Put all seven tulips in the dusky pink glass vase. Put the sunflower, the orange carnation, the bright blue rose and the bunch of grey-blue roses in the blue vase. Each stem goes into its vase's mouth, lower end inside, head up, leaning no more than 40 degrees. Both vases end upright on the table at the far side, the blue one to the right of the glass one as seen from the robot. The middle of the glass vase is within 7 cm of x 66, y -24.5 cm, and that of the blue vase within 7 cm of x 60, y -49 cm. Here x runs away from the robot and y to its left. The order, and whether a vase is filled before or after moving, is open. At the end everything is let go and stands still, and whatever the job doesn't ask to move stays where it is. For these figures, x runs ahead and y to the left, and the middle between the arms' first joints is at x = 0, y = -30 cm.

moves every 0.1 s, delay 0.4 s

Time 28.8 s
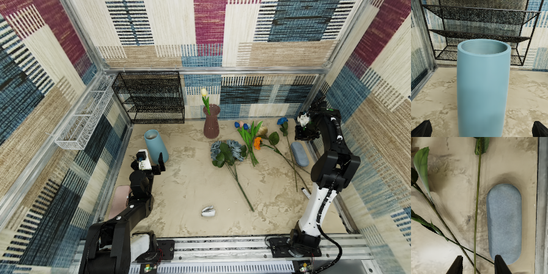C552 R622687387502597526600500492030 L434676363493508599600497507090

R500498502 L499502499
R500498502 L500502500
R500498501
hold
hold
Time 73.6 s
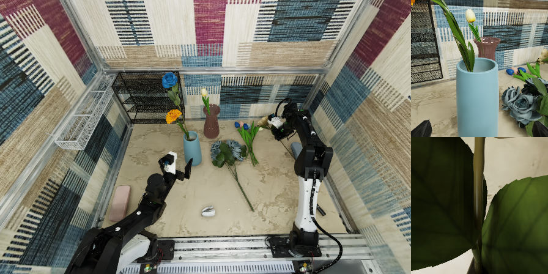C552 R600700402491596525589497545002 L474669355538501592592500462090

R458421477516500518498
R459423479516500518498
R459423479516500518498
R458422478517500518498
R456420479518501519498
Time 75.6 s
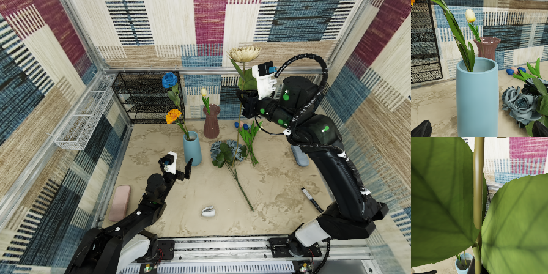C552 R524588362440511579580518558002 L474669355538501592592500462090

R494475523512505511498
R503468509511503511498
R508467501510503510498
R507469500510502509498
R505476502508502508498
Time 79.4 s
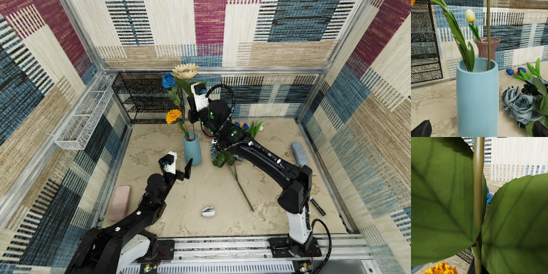C552 R481616384442495581581499558002 L474669355538501592592500462090

R486544501501500496498
R492531500
R495517498503500500498
R497505496504500501498
R497498496504500501498
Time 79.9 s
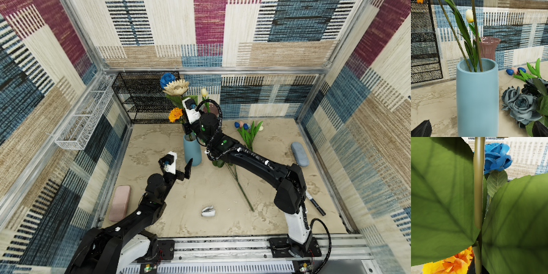C552 R476630384442500581581494558002 L474669355538501592592500462090

R498497496504500501498
R498497496503500501498
R497498496503500501498
R497499496
R498499496
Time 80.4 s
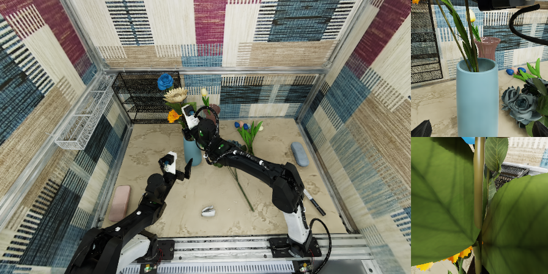C552 R475638384442502581581493558002 L474669355538501592592500462090

R498499497
R499499498
R500498499
hold
hold
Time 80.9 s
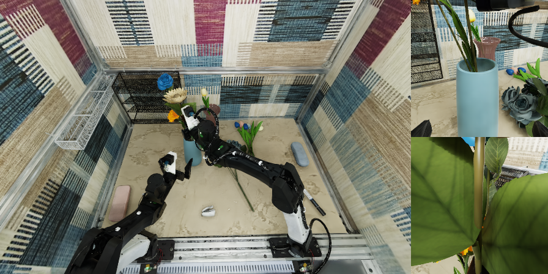C552 R474638384442500581581492558002 L474669355538501592592500462090

R500497499500500500540
R501494499500500500540
R501489499500500500533
R501485498500500500507
R508482489
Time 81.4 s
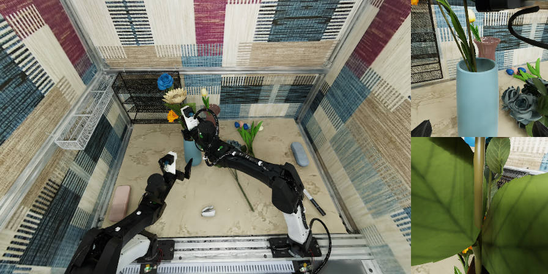C552 R474637384442499581581492558014 L474669355538501592592500462090

R514480480
R526477465
R537468453
R549464450499502501500
R555466452497504502500
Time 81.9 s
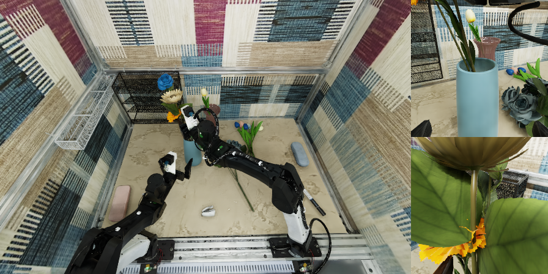C552 R474637382442499581581492558047 L474669355538501592592500462090

R563493478488512501500
R568523503478518499500
R569550525470523497500
R572568537465525496500
R574573538463526496500
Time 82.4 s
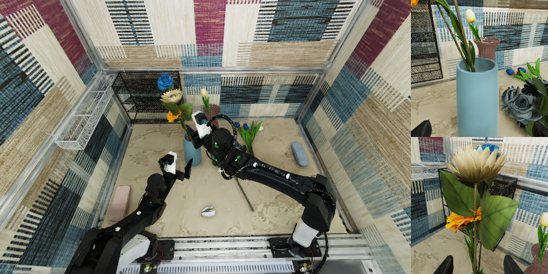C552 R488628365442499582582493557047 L474669355538501592592500462090

R573570534463526497500
R571566532463526498500
R569563532464526499500
R569565530464526499500
R569568527463526499500
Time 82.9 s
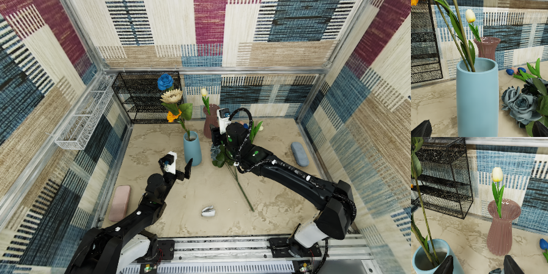C552 R516644376470530590595507530047 L474669355538501592592500462090

R568567524462525500500
R568566521462525500500
R568564517462524500500
R567563513462524500500
R554553503466520500500
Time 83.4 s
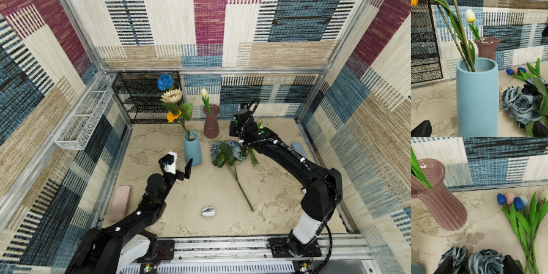C552 R540661392497559581599512496047 L474669355538501592592500462090

R543544493471516500500
R526530480477510499500
R515517475483505499500
R508509476487503499500
R507507480490502500500
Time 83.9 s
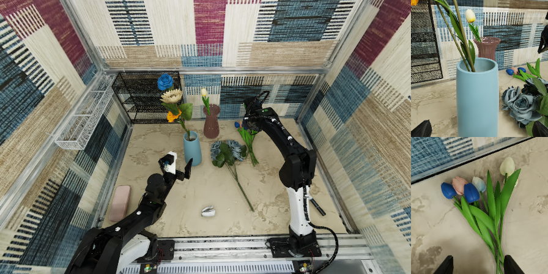C552 R565682409517584552592506461047 L474669355538501592592500462090

R506505483492502500500
R506506484492502500500
R505506485493502499500
R504504488494501499500
R503502492496501499500
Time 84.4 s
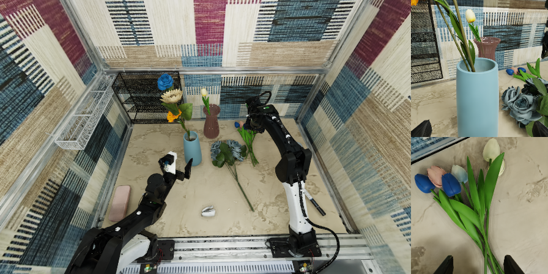C552 R567685406518588545591503458047 L474669355538501592592500462090

R502501495
R502500499
hold
hold
hold
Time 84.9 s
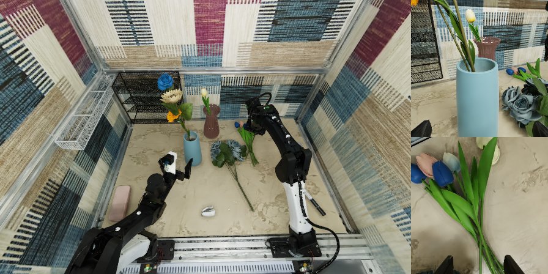C552 R568686402519590539590500457047 L474669355538501592592500462090

hold
hold
R501502501
R500502501
hold
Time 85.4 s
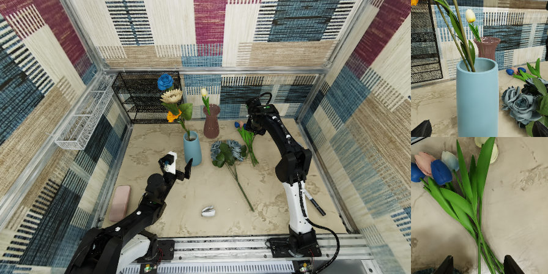C552 R568686402519590539590500457047 L474669355538501592592500462090

hold
R509509509501499507468
R517517517501499515468
R531529531502497528482
R538529543505496538500
R526534547507494537500
R508541544506492533500
R483538535505490524500
R465526530507489517500
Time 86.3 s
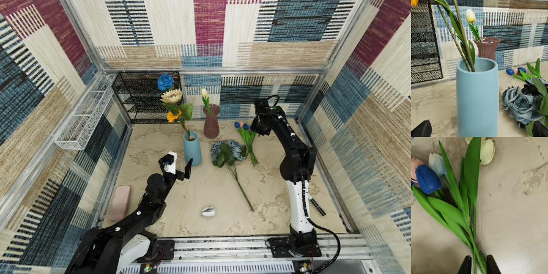C552 R576693406506593537588513453015 L474669355538501592592500462090

R466509522507491510500
R474498518507493506500
R480495515507495504500
R484499512505496503500
R486503509503497503500
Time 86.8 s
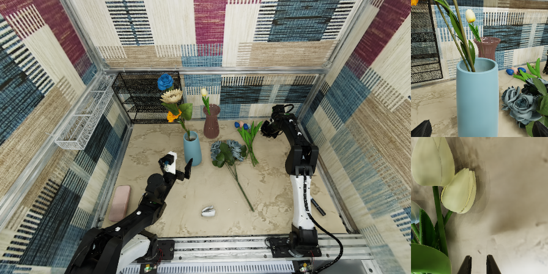C552 R585714419477590538579540453015 L474669355538501592592500462090

R486506508502497503500
R487502505502497503500
R487497503502497503500
R488493503503497503500
R488492503503497502500
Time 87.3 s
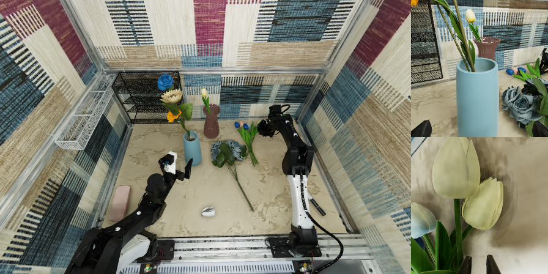C552 R582715423476588541579542456015 L474669355538501592592500462090

R488493503503497502500
R489493502502497502500
R490494502502498502500
R493494501
R497494501
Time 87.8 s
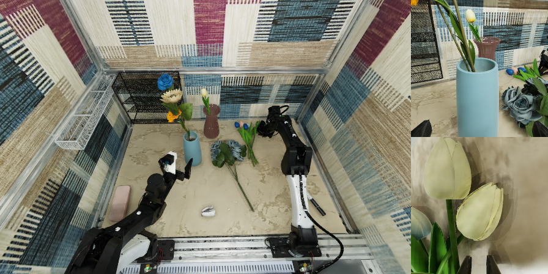C552 R582717424475588541579543457015 L474669355538501592592500462090

R500496501
R501495500
R501495500
R501495500
R502495500
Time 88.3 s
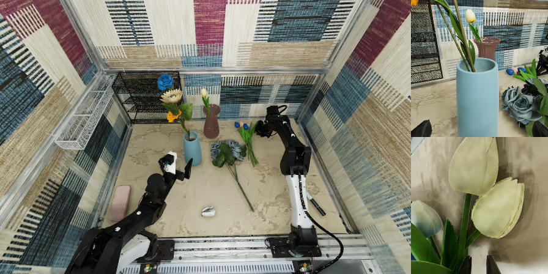C552 R579717424473587541580545459015 L474669355538501592592500462090

R501494501
R501493501
R501493501
R501494501
R502489498
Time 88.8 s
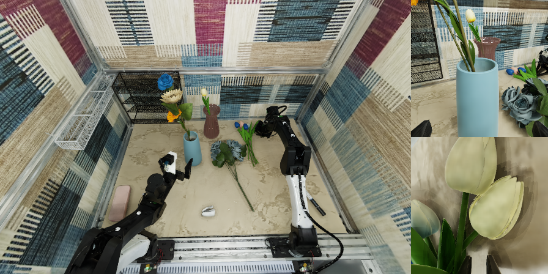C552 R579717424473587541580544459015 L474669355538501592592500462090

R503484496
R506478492
R507476489
R508482487
R509488486497500500500
R508499489496499500500
R506506491496499500500
R504510493496499500500
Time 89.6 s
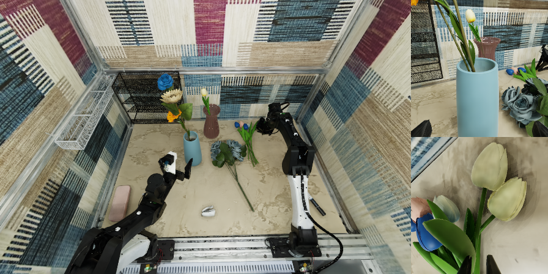C552 R579708423473585544580546461015 L474669355538501592592500462090

R504510495496499500500
R504509495497499500500
R504508496497499500500
R503508498
R502507498
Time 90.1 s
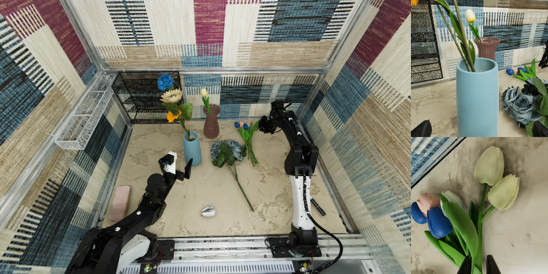C552 R580704421473585544579546460015 L474669355538501592592500462090

R501507499
R500506500
R500505501
R500505501
R500505501
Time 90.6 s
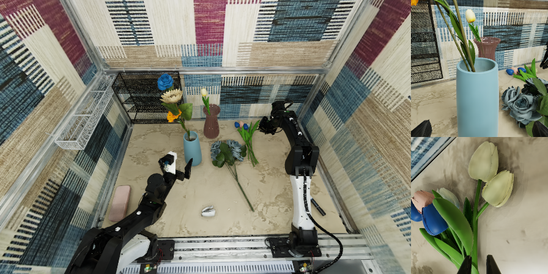C552 R581704420472586542579545459015 L474669355538501592592500462090

R500507500
R500508500
R500507500
R500505500
hold
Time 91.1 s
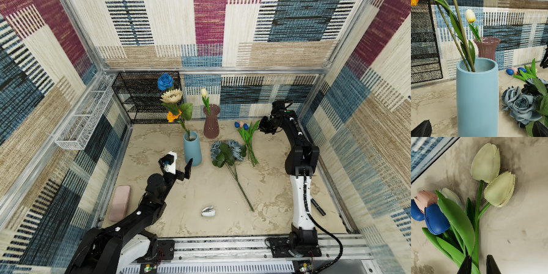C552 R581704420472586543579546460015 L474669355538501592592500462090

R500498500
R500497500
R500497500
R500498500
R500498500
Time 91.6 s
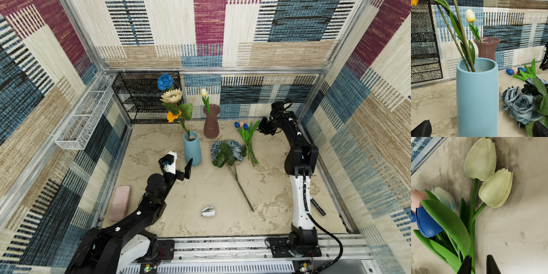C552 R581706420472587541579545459015 L474669355538501592592500462090

R500498500
R500498500
R500497501
R500496501
R500496501
R497499503501501501505
R494503504501503502505
R490507507500505504500
R486512507499506505500
R485511509500506505500
R483515509499506505500
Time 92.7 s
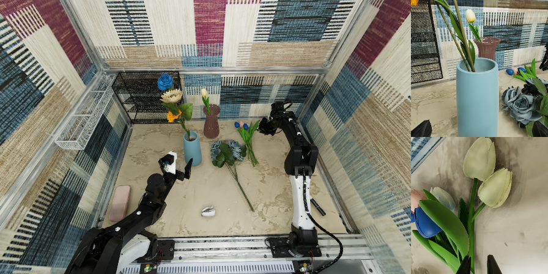C552 R581707421472586542579545459019 L474669355538501592592500462090

R485516505498504504500
R488518502497502503500
R492516501497501502500
R494515501
R494514500
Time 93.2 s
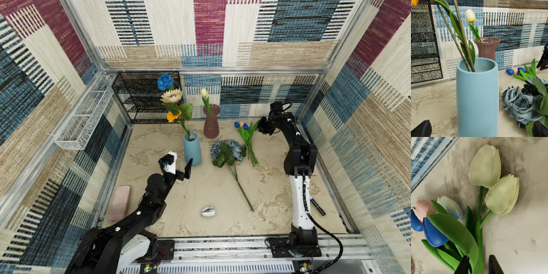C552 R578707423471585545574549454019 L474669355538501592592500462090

R494513501
R495509501
R495504501
R497499501
R499496501
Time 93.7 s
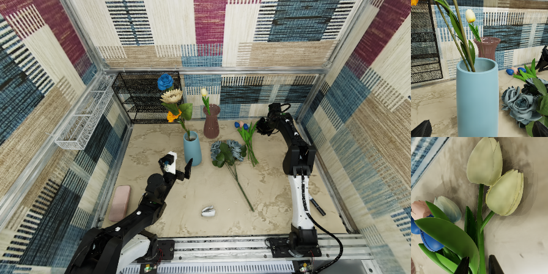C552 R578710423471585544573549452019 L474669355538501592592500462090

R501497501
hold
hold
hold
R500503500
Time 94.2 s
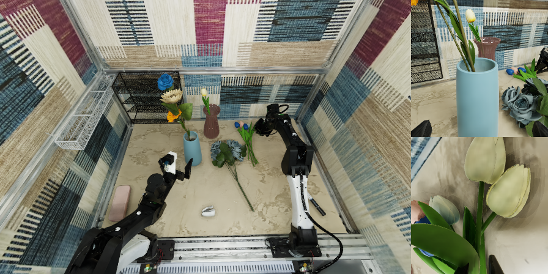C552 R576711424470585543572550452019 L474669355538501592592500462090

R499505502
R498509504
R496512505
R496514503
R495514503
R496508502
R498504501
R499503499
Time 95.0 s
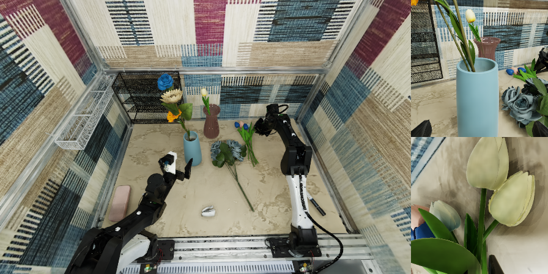C552 R576713425470585544572550453019 L474669355538501592592500462090

R500502499
R500502498
R500502498
R500502498
R500503498
R500502498
R500502498
R500502499
R501502499
R501502499
R501502499
R501502499500501500480
R501502499500501500480
R501501499500500500492
hold
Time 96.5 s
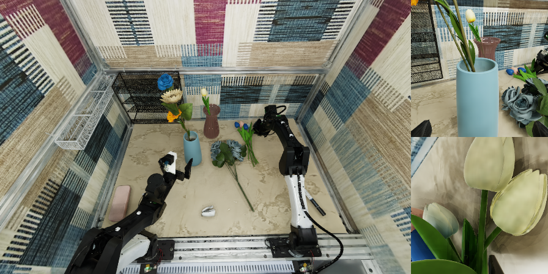C552 R575715426470585544572550453019 L474669355538501592592500462090

hold
hold
R501500499
R501499499
R505488504504500496497
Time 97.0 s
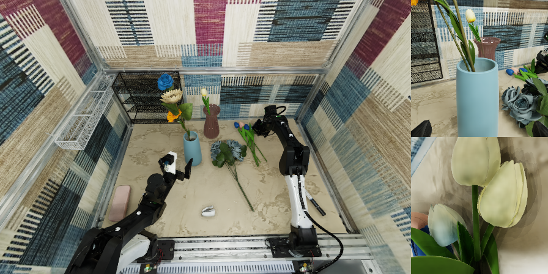C552 R575716426470585544572551452003 L474669355538501592592500462090

R508477509509500493497
R514458518517500488497
R519438528525500484497
R522419537532500482497
R522402543538499481497
R514389527539497483497
R507383509538495486497
R498380487535493489497
R490374480536491491497
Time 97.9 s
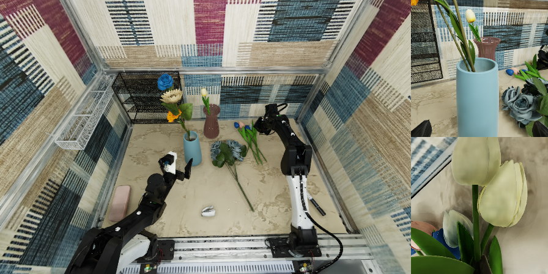C552 R580710429482582554579544458003 L474669355538501592592500462090

R485374473536490492497
R483379470534489493497
R482384468533489493497
R481389467531489493497
R473392467531488493497
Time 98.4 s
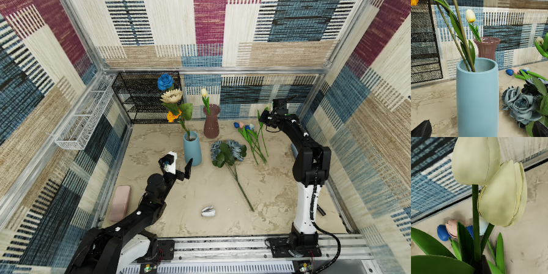C552 R582682423490567573588540475003 L474669355538501592592500462090

R466393468532487493497
R454396474534486492497
R447400478534486492497
R439406487535487492497
R435408492535487492497
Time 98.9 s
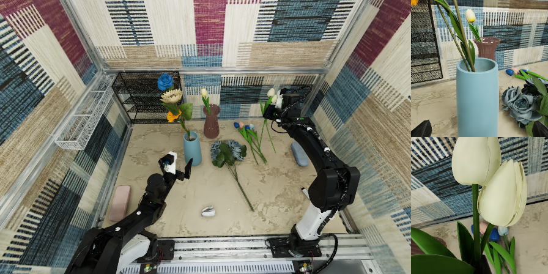C552 R573646406483544588594534501003 L474669355538501592592500462090

R433404498538488493497
R432404503539489494497
R432415509538490495497
R433425511536491496497
R442437520536493500497
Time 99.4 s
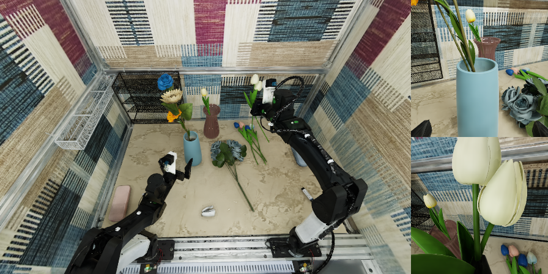C552 R550626400468524592594521527003 L474669355538501592592500462090

R451444526537496505497
R468454527534498509497
R480460524531499511497
R493459509525500511497
R501452496521500510497
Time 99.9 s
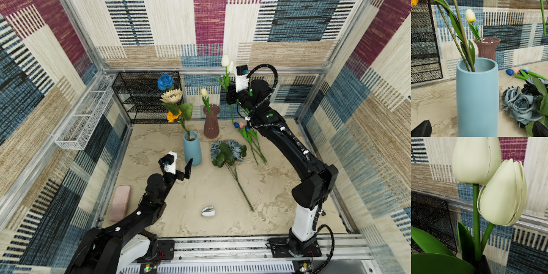C552 R521608407454496589589500546003 L474669355538501592592500462090

R507448487517500509497
R508448485516499509497
R507454486514499508497
R506459487512499507497
R506464489511500506497
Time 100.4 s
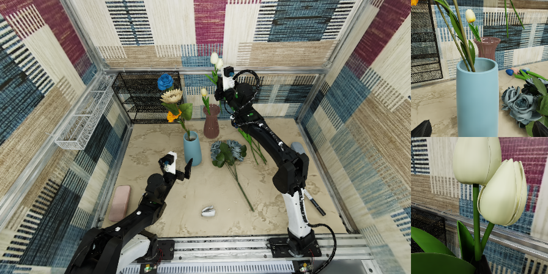C552 R512611419454480587589494546003 L474669355538501592592500462090

R504474491508500504497
R502486495505500502497
R500496498
hold
hold
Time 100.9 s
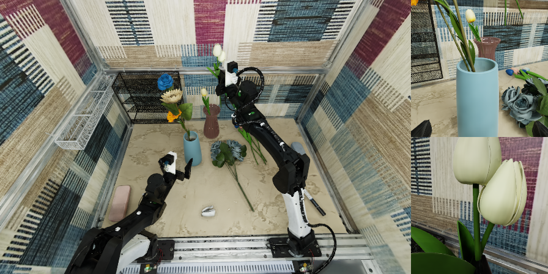C552 R513601416456469584589495545003 L474669355538501592592500462090

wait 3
R511509498494501499497
R521517495490502499497
R543532489480504498497
R563536484475506499497
R578538482471508499497
